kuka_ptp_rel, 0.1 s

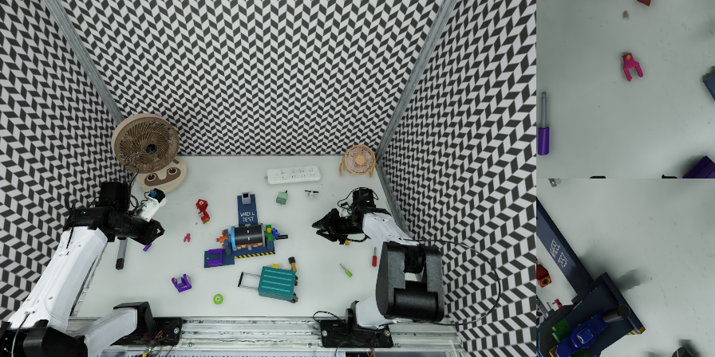R joints -7 85 47 -34 -45 38, 299 -220 102, 29 67 -69, -48 -52 -70, 28. L joints 4 63 57 -61 11 27, 245 292 186, 39 -17 -91, -41 -91 -1, 26. Camera -114 -60 871, 64 1 -77, 1 -100 -1

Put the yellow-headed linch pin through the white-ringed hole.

R: PTP_REL {A1 -1.30, A2 -1.22, A3 -1.26, A4 0.75, A5 0.58, A6 -4.11}
R: GRIP(27.5)
L: GRIP(25.3)
